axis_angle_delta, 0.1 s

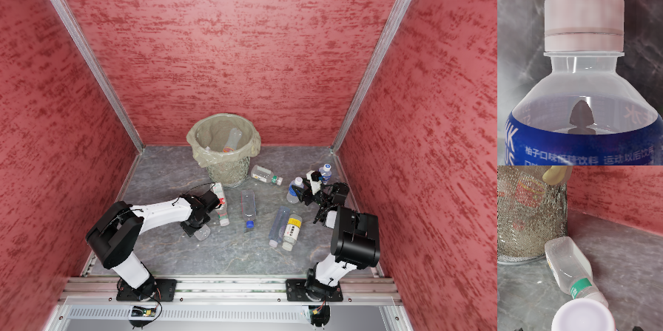R 383 -285 142, 76 63 -18, 63 -77 -3, 56. L 243 165 26, 20 22 -95, 72 -69 -1, 58. Camera -126 -60 885, 64 -1 -77, 0 -100 1

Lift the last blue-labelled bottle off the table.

right position: -4.1 -2.6 1.5; rotation: 0.42 0.53 0.74 2.1; gripper: 5.7
left position: 0.2 0.0 -0.1; rotation: 0.96 -0.26 0.11 0.1; gripper: 4.7
